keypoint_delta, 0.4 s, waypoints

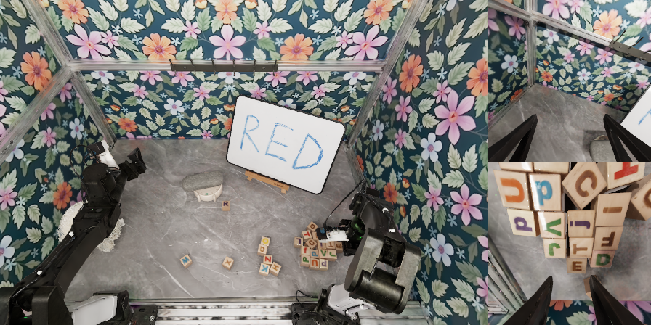R 347 840 320, -2 100 -5, 7 5 100, 52. L -382 613 525, -11 15 98, 94 -29 15, 93. Camera 895, 0 78 63, 100 0 0

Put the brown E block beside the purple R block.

R499527503502502502503498512 L500500500
